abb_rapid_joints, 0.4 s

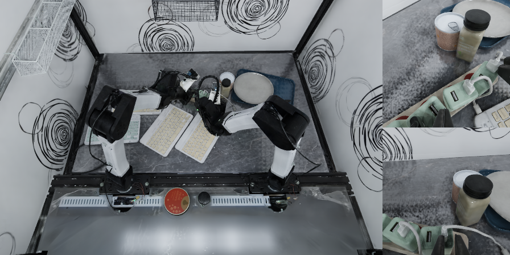R joints 47 107 49 24 53 30, 374 -77 95, 93 -16 -34, -17 -99 1, 14. L joints -31 108 61 14 25 15, 408 18 93, 48 -68 -55, -82 -58 1, 0. Camera -168 28 854, 45 0 -89, -1 -100 -1
T_ROB_R: MoveAbsJ [47.5,107.4,48.9,24.2,53.4,29.6], vmax, fine, tool0;
T_ROB_R: g_MoveTo 13.9;
T_ROB_L: MoveAbsJ [-31.0,108.3,60.5,14.5,25.2,15.0], vmax, fine, tool0;
T_ROB_L: g_MoveTo 0.0;

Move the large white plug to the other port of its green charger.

T_ROB_R: MoveAbsJ [46.6,108.8,50.3,26.4,51.6,28.7], vmax, fine, tool0;
T_ROB_R: g_MoveTo 11.4;
T_ROB_L: MoveAbsJ [-31.1,110.7,61.7,15.4,25.4,14.6], vmax, fine, tool0;
